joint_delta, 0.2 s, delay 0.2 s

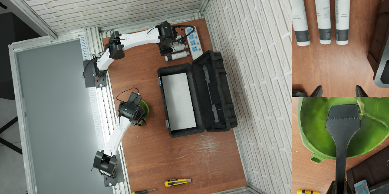R joints 60 108 93 -73 20 -73, 228 -20 127, 30 -15 -94, 71 69 12, 11. L joints 5 121 123 -89 0 -2, 410 345 169, 5 1 -100, 13 -99 0, 46. Camera 260 -65 1332, 1 13 -99, 99 -12 -1

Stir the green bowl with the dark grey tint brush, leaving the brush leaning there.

R451462460530498459489 L500500500500500500499
